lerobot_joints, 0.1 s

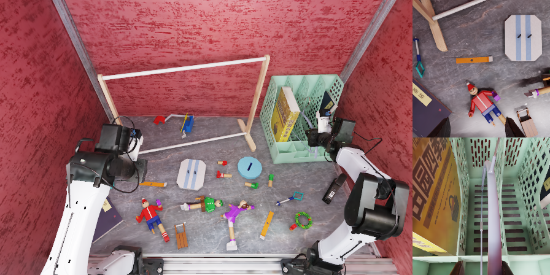R joints -15 98 69 -6 -17 -10, 487 -393 190, 83 5 -56, 6 -100 0, 29. L joints -6 64 84 -81 0 2, 234 280 293, 48 -6 -88, -14 -99 -1, 50. Camera -119 73 890, 63 -1 -77, 0 -100 2
{"right_j1.pos": -15.2, "right_j2.pos": 97.8, "right_j3.pos": 68.8, "right_j4.pos": -6.3, "right_j5.pos": -16.7, "right_j6.pos": -10.1, "right_grip.pos": 32, "left_j1.pos": -5.7, "left_j2.pos": 64.4, "left_j3.pos": 83.6, "left_j4.pos": -80.5, "left_j5.pos": 0.1, "left_j6.pos": 2.0, "left_grip.pos": 55}

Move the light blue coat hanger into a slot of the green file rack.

{"right_j1.pos": -15.4, "right_j2.pos": 96.7, "right_j3.pos": 70.6, "right_j4.pos": -9.0, "right_j5.pos": -17.1, "right_j6.pos": -10.3, "right_grip.pos": 33, "left_j1.pos": -5.0, "left_j2.pos": 66.3, "left_j3.pos": 84.6, "left_j4.pos": -78.9, "left_j5.pos": 0.8, "left_j6.pos": 2.4, "left_grip.pos": 55}
